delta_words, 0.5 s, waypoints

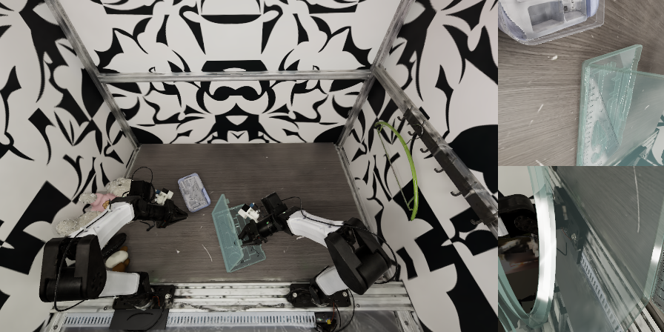R -37 764 266, -86 37 -34, 35 93 12, 10. L -257 784 377, 72 67 21, 61 -74 27, 5. Camera 889, 0 78 62, 100 0 0

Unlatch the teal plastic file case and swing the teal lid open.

R left 60 up 20 near 10 cw 1 tipright 1 close 1 L tipaway 0 close 1
